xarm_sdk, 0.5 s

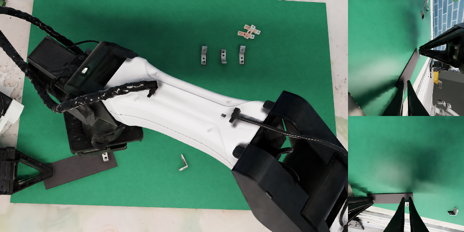R 238 39 33, -3 5 -100, 20 -98 -6, 7. L 196 132 19, 8 -85 -52, -19 -53 83, 6. Camera 1 -3 854, 32 -8 -94, -4 -100 7
right.set_servo_cartesian([237.6, 38.8, 32.5, -176.7, 1.1, 11.7])
right.set_gripper_position(68)
left.set_servo_cartesian([196.3, 131.9, 18.7, 122.0, -11.7, -1.7])
left.set_gripper_position(59)

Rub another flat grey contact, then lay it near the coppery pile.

right.set_servo_cartesian([235.1, 45.4, 22.2, -175.7, 1.3, 10.3])
right.set_gripper_position(0)
left.set_servo_cartesian([184.9, 142.3, -3.1, 127.4, -7.3, -0.6])
left.set_gripper_position(66)
